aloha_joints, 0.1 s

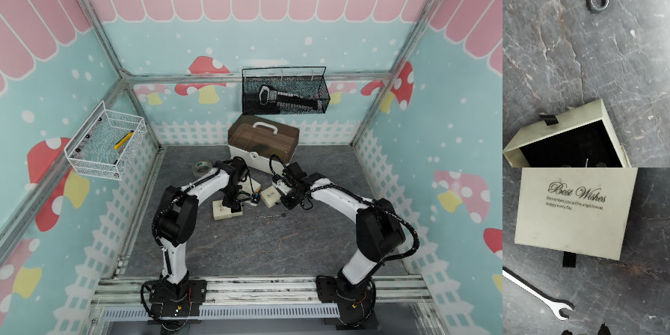R joints 29 98 69 -44 -4 -13, 323 -120 80, 23 19 -95, 65 -76 1, 12. L joints -29 113 86 -60 8 73, 321 102 60, -2 -13 -99, -98 21 -1, 12. Camera -124 46 887, 62 -1 -78, -1 -100 1
[-0.514, 1.965, 1.499, -1.056, 0.135, 1.279, 0.13, 0.504, 1.703, 1.208, -0.770, -0.065, -0.219, 0.13]

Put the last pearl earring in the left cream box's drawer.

[-0.507, 2.004, 1.467, -1.006, 0.116, 1.267, 0.09, 0.583, 1.739, 1.252, -0.770, -0.096, -0.263, 0.10]
